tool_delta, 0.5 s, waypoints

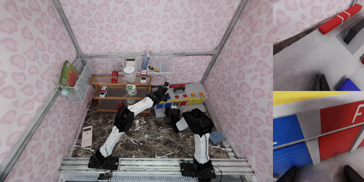R 272 870 564, 18 35 92, 98 6 -21, 72. L 202 748 629, 46 56 69, 83 1 -56, 0. Camera 898, -4 74 67, 100 5 0

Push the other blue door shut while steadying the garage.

R505502472520497489501 L534506464500499499500
